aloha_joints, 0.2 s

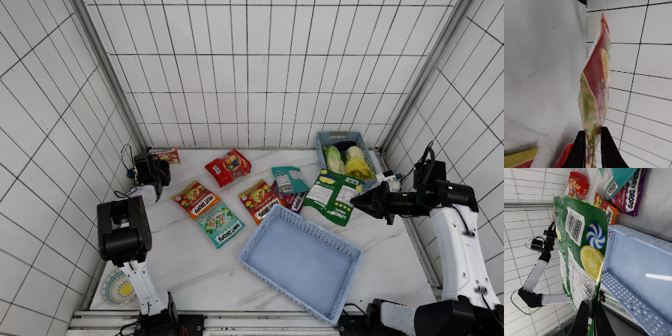R joints -14 73 80 -78 -54 25, 263 -231 285, 38 74 -56, -29 -48 -83, 8. L joints 14 112 70 14 10 -84, 541 407 123, 88 3 -47, 47 1 88, 11. Camera -126 55 890, 65 0 -76, 0 -100 0
[0.237, 1.950, 1.215, 0.244, 0.169, -1.464, 0.12, -0.245, 1.270, 1.390, -1.355, -0.939, 0.435, 0.08]

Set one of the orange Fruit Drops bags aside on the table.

[0.291, 2.039, 1.308, 0.194, 0.300, -1.399, 0.00, -0.101, 1.162, 1.300, -1.175, -0.831, 0.692, 0.00]
